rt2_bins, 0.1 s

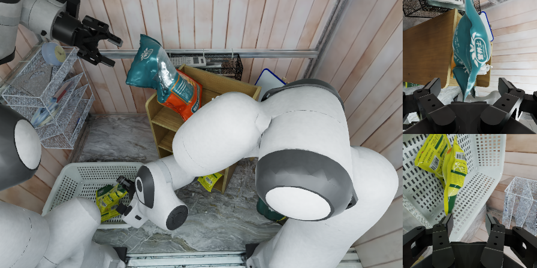R 239 216 162, 55 64 -53, 18 53 83, 48. L 474 193 542, -2 -84 -55, -18 -53 83, 85. Camera -120 -48 890, 63 -2 -78, -2 -100 0

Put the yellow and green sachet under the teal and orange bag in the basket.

0 132 118 129 129 127 116 112 128 128 128 128 128 128 0
